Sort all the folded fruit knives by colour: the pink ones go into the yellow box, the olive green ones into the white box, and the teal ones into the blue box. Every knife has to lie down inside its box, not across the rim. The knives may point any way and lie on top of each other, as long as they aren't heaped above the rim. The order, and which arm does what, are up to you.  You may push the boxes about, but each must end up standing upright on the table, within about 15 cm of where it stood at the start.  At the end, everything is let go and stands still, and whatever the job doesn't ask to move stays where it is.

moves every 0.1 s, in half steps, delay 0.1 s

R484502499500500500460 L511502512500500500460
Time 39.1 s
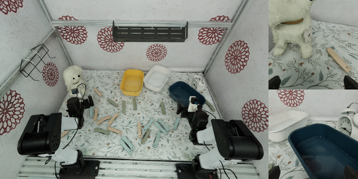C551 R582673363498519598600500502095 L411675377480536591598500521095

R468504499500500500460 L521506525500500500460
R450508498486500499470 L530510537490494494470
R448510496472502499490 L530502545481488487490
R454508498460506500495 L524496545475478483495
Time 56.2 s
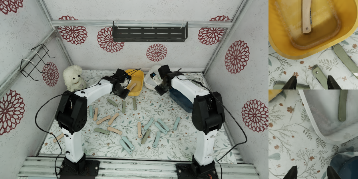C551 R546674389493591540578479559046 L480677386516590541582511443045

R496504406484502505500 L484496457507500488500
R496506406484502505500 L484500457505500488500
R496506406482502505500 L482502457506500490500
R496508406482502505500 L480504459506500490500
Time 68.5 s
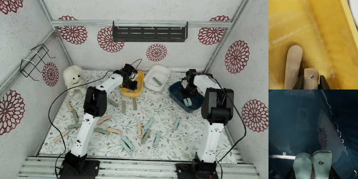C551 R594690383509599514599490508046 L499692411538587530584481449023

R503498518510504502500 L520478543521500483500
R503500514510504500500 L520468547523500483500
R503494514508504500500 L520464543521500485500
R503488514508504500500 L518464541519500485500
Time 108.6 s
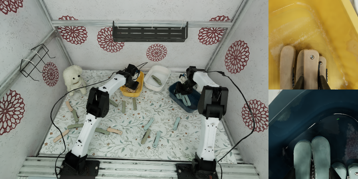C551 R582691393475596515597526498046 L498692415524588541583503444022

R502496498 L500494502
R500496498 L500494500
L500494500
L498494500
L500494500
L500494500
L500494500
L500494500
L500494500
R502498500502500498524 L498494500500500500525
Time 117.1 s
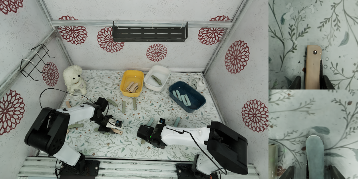C551 R532696313513594532592502460054 L469696330549586488471503404031

R504500496498500498495 L492504498500500504495
R504500496498500498495 L492504498500500504495
R504500498498500500495 L492504498500500504495
R502500498498500500495 L494504498500500506495
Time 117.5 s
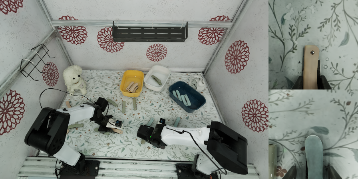C551 R533696313513594532591501460048 L469696330549586488471503404025

R502500498498500500495 L494504496500500504495
R500500496498498500495 L494504496498500504495
R500500498498498500495 L494504498498500504495
R500500498500498500495 L494502498498500504508
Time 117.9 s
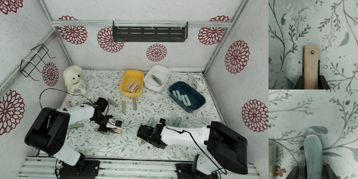C551 R533696313513594531591501460040 L469696330549586488471503404022

R500500498500500500495 L494502498
R500500498500500500495 L494502496
R500500500500500500495 L496502496
R500500500500500500495 L494502496
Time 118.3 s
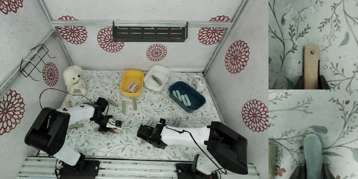C551 R533696313513594531591500460033 L469696330549586488471503404022

R500500500500500500495 L494502498
R500500500500500500495 L494502498
R500500502500500500495 L496502496
R498500502500500500495 L496502496
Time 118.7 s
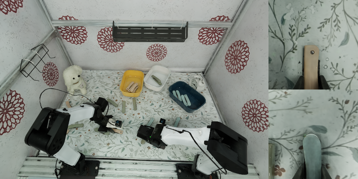C551 R533696313513594531592500460026 L469696330549586488471503404022

R498500502500500500495 L496502498
R498500502500500502495 L494502498
R498500502502500502495 L494502498
R498500502502500502495 L496502498
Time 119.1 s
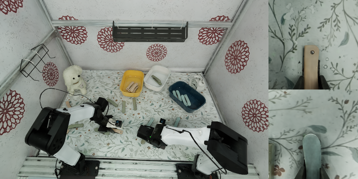C551 R533696313514594531592500460023 L469696330549586488471503404022

R496500500500498502508 L496502498
R500484502500500502490 L494486500500500502490
R500468502 L490470502
R513446511500496498490 L490446510502492504490
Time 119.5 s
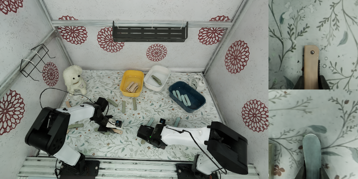C551 R534696312514594530592499460022 L468696329547587486471501404022

R517424525504494500490 L495422524506486504490
R522416547506492502490 L506404548510478500490
R531422557508490502490 L521394569514470493490
R541434562506486498490 L534400585516466491490
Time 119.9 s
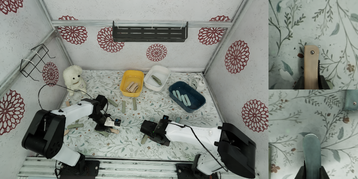C551 R539689315517595528592495461022 L464690330537592486476495403022

R545442564506484496490 L538408588514464489490
R543444568508482498490 L544418592514464489490
R539444572510480498490 L548430596511464487490
R539444576512480497490 L552440598511464487490
